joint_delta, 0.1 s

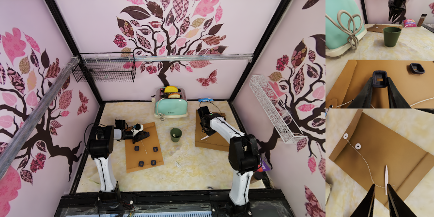R joints 17 118 91 -49 23 75, 446 -238 87, 34 -31 -89, -85 -50 -15, 28. L joints 8 121 58 0 69 62, 397 205 45, 29 -90 -33, -95 -30 -2, 30. Camera -85 39 907, 65 5 -76, 8 -100 0

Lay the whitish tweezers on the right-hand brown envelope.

L506511493530480486489
